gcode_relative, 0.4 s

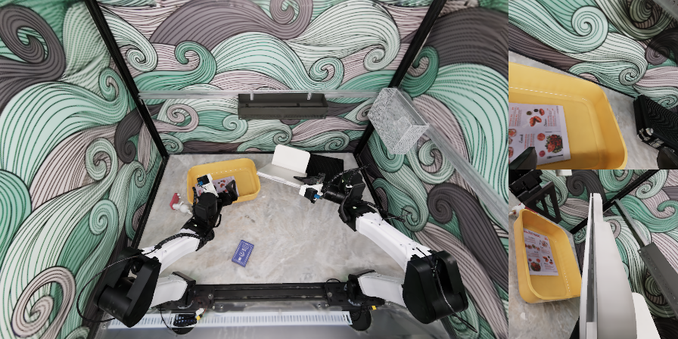R 323 -101 286, 50 86 -9, 55 -24 80, 14. L 364 178 201, 96 -19 -20, -7 -87 48, 91. Camera -135 60 891, 65 -1 -76, -1 -100 0

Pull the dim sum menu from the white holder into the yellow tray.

T1 G91 G1 X23.4 Y-28.2 Z10.6 A-7.0 B-17.9 C-4.2 S0.0
T2 G91 G1 X-45.6 Y-76.2 Z51.0 A-19.4 B-2.4 C-10.2 S91.2
